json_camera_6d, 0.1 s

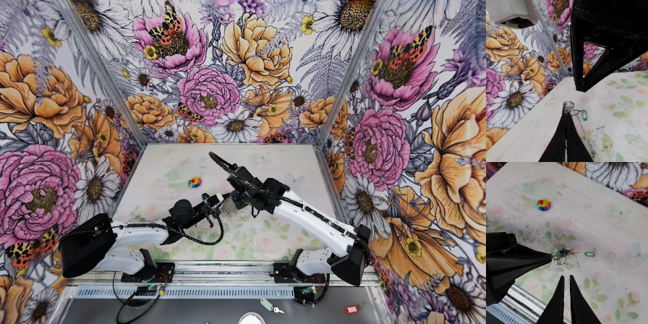R -11 124 725, -28 12 95, 86 -41 30, 9. L -63 135 755, 81 -45 37, 54 82 -20, 2. Camera 875, 0 -65 -76
{"right": {"position": [-0.011, 0.124, 0.725], "rotation": [-0.423, -0.906, -0.015, 0.862, -0.407, 0.304], "gripper": 0.009}, "left": {"position": [-0.063, 0.135, 0.755], "rotation": [0.212, -0.358, -0.909, 0.543, 0.817, -0.195], "gripper": 0.002}}

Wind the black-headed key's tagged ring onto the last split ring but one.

{"right": {"position": [-0.015, 0.116, 0.723], "rotation": [-0.362, -0.922, -0.141, 0.868, -0.388, 0.310], "gripper": 0.008}, "left": {"position": [-0.061, 0.132, 0.750], "rotation": [0.082, -0.558, -0.826, 0.585, 0.698, -0.414], "gripper": 0.000}}
